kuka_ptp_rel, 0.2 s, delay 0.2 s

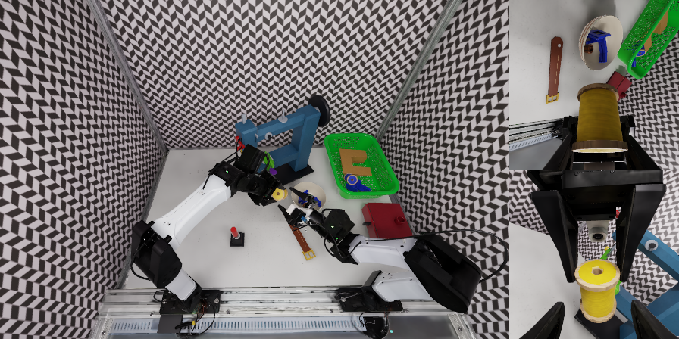R joints 42 78 20 62 -5 -39, 278 -34 223, 68 73 5, 55 -55 63, 69. L joints -38 91 87 -50 25 -81, 283 1 251, 16 -66 -73, 52 -57 64, 45. Camera -120 72 884, 63 1 -78, -1 -100 -2

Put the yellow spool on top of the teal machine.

R: PTP_REL {A1 0.01, A2 2.53, A3 1.84, A4 1.04, A5 -0.30, A6 0.35}
R: GRIP(69.6)
L: GRIP(0.0)
